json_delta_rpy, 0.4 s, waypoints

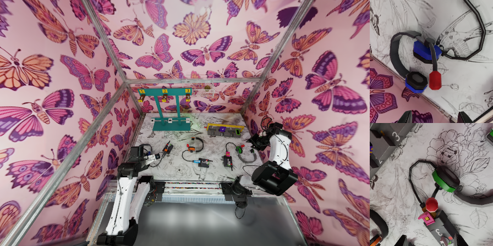R 254 -411 186, 32 16 -93, -69 -64 -34, 42. L 139 339 161, 46 19 -87, -81 -32 -50, 42. Camera -107 35 872, 63 3 -78, 2 -100 -2

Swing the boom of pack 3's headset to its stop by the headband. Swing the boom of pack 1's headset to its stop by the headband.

{"right": {"position": {"x": -3.7, "y": 5.0, "z": -8.4}, "rotation": {"roll": 2.5, "pitch": 1.6, "yaw": -0.6}, "grip": 0.46}, "left": {"position": {"x": -0.7, "y": 2.0, "z": -7.3}, "rotation": {"roll": 0.5, "pitch": 1.5, "yaw": 0.0}}}
